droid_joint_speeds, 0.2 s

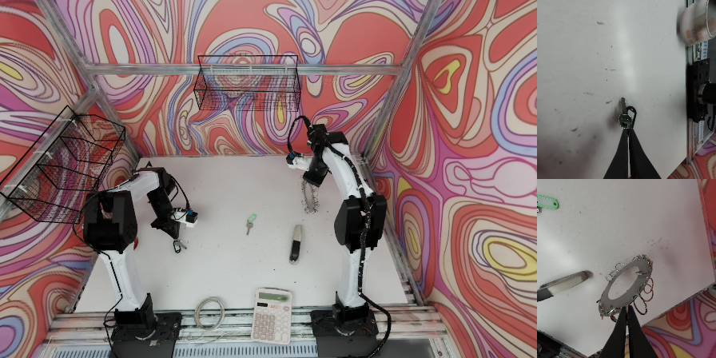R joints 8 118 118 -77 0 -50, 431 -240 180, 19 4 -98, 84 -53 14, 2. L joints 0 119 87 -84 11 102, 281 268 62, -45 -20 -87, -89 20 41, 1. Camera -121 -65 873, 63 -1 -77, -2 -100 0

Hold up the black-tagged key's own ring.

[0.00, -0.02, -0.09, 0.10, -0.06, 0.65, 1.00, -0.02, -0.21, 0.09, 0.01, -0.08, -0.65, 1.00]
